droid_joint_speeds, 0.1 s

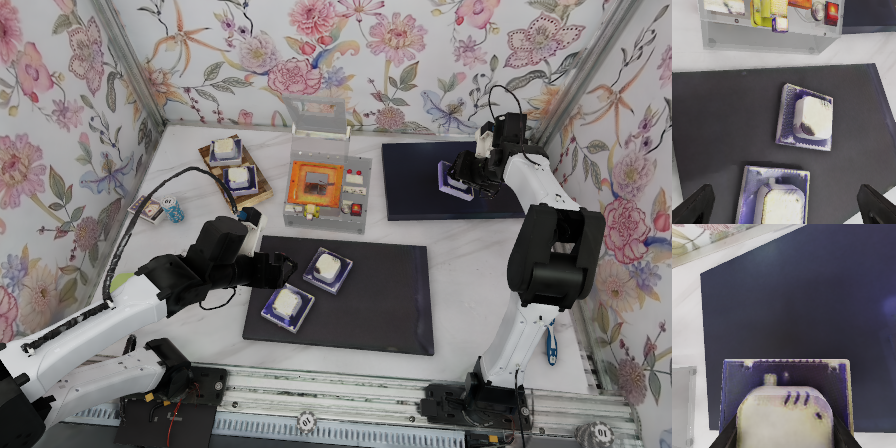R joints -4 113 91 -36 -17 11, 498 -289 129, 53 26 -81, -7 -94 -34, 51. L joints -37 55 36 -27 5 -32, 220 121 139, 51 -49 -71, -25 -87 42, 94. Camera -149 -29 865, 55 4 -83, 7 -100 1

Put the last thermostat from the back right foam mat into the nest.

[0.17, -0.28, -0.36, 0.26, -0.22, 0.51, 0.63, 0.63, 0.23, 0.13, 0.21, 0.70, 0.04, 0.00]
